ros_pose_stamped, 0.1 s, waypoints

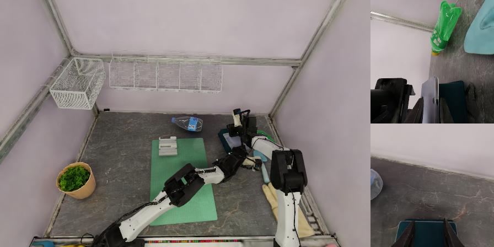R 623 -171 86, 78 29 -55, 34 -94 -1, 37. L 485 -227 68, 85 -49 -21, -30 -11 -95, 19. Camera -95 85 881, 66 1 -75, 7 -100 6
right_pose: {position: {x: 0.6235, y: -0.1710, z: 0.0858}, orientation: {x: -0.867, y: -0.151, z: -0.467, w: 0.085}}
right_gripper: {position: 0.0369}
left_pose: {position: {x: 0.4854, y: -0.2275, z: 0.0681}, orientation: {x: -0.468, y: 0.622, z: -0.579, w: 0.244}}
left_gripper: {position: 0.0194}

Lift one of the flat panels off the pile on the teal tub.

right_pose: {position: {x: 0.6261, y: -0.1668, z: 0.0711}, orientation: {x: -0.876, y: -0.157, z: -0.449, w: 0.083}}
right_gripper: {position: 0.0362}
left_pose: {position: {x: 0.4934, y: -0.2181, z: 0.0661}, orientation: {x: -0.467, y: 0.624, z: -0.576, w: 0.246}}
left_gripper: {position: 0.0185}
